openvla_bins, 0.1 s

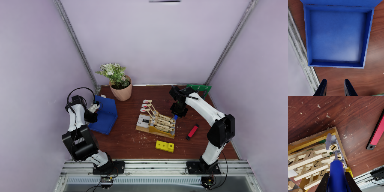R 233 142 824, 4 63 77, 83 41 -37, 23. L -360 173 829, 7 48 87, 95 22 -20, 24. Camera 884, -1 -64 -77

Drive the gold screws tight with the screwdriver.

128 127 128 127 103 98 35 128 128 128 128 128 128 72
